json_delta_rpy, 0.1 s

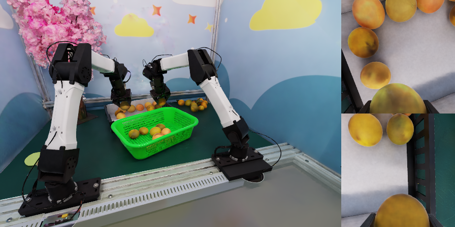R 474 -108 118, 42 -20 -88, 14 -95 28, 51. L 472 110 117, 41 -14 -90, -15 -99 8, 54. Camera -402 90 432, 88 -26 -40, -28 -96 0

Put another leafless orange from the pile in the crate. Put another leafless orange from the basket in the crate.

{"right": {"position": {"x": 0.1, "y": 0.2, "z": -0.4}, "grip": 0.49}, "left": {"position": {"x": 1.3, "y": 0.8, "z": -0.7}, "rotation": {"roll": -0.2, "pitch": 0.0, "yaw": -0.2}, "grip": 0.51}}
